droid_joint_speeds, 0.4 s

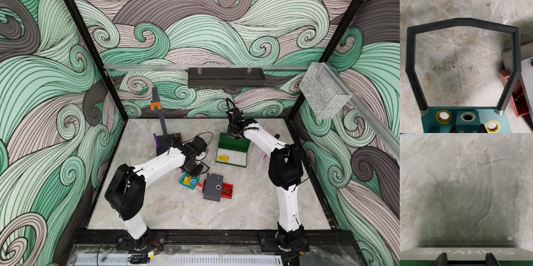R joints 23 125 107 -43 18 30, 515 -149 118, 55 -11 -82, -21 -98 0, 34. L joints -38 99 75 -55 -1 -6, 281 85 98, 17 -11 -98, -54 -84 0, 18. Camera -123 49 879, 64 1 -77, 0 -100 0

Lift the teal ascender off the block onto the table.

[0.13, -0.31, -0.40, 0.06, 0.07, 0.12, 0.66, 0.39, -0.09, -0.22, 0.10, 0.30, 1.03, 0.94]
